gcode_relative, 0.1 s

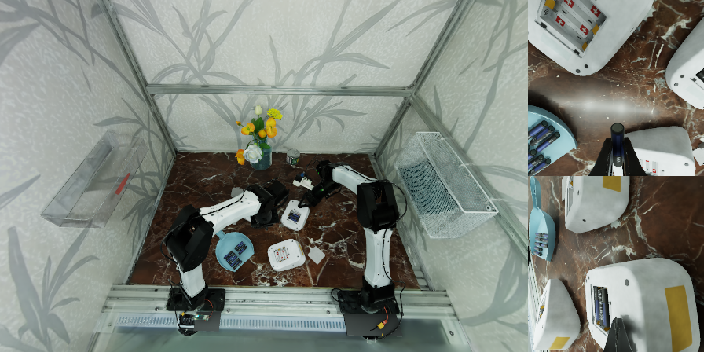R 365 -96 63, -22 67 -71, 67 -42 -61, 0. L 259 59 94, 13 -7 -99, 17 -98 9, 10. Camera -131 60 892, 62 1 -78, 1 -100 0

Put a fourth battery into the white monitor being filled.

T1 G91 G1 X0.0 Y0.0 Z0.0 A0.1 B0.0 C0.2 S0.0
T2 G91 G1 X11.4 Y-20.0 Z-2.1 A-2.7 B-0.2 C7.8 S5.9
